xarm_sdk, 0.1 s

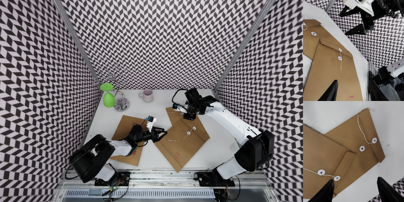R 364 -168 161, 37 5 -93, 91 -24 35, 68. L 236 -5 145, 28 -96 -10, -65 -26 72, 51. Camera -42 66 798, 63 1 -78, 0 -100 -1
right.set_servo_cartesian([364.1, -168.4, 160.7, 159.3, -7.7, 78.0])
right.set_gripper_position(615)
left.set_servo_cartesian([235.9, -5.1, 145.4, 97.6, -43.7, 11.0])
left.set_gripper_position(461)

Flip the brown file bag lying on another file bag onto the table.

right.set_servo_cartesian([344.8, -204.4, 93.2, 175.3, -5.2, 56.5])
right.set_gripper_position(619)
left.set_gripper_position(449)
